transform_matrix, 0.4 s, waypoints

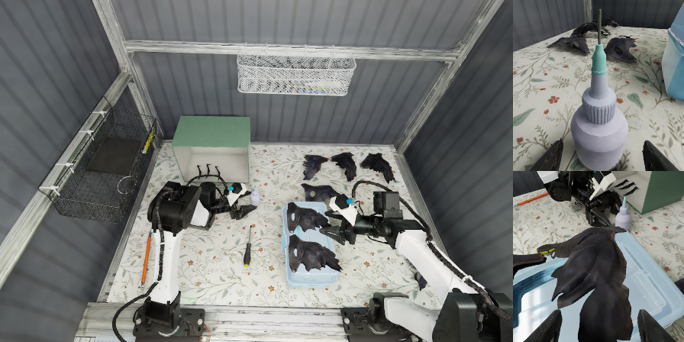R 252 -172 156, 33 81 -49, 90 -42 -8, 63. L 414 71 28, 32 -93 -21, -95 -32 0, 65. Camera -114 58 877, 62 -1 -78, -1 -100 1
right matrix: 0.274 0.902 0.334 0.252 0.411 -0.424 0.807 -0.172 0.869 -0.085 -0.487 0.156; gripper: 0.063
left matrix: 0.066 -0.946 0.318 0.414 -0.194 -0.325 -0.926 0.071 0.979 -0.001 -0.205 0.028; gripper: 0.065

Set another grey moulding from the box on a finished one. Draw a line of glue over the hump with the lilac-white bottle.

right matrix: 0.285 0.889 0.358 0.256 0.425 -0.452 0.784 -0.176 0.859 -0.071 -0.507 0.146; gripper: 0.062
left matrix: 0.067 -0.940 0.334 0.420 -0.192 -0.341 -0.920 0.061 0.979 -0.003 -0.203 0.029
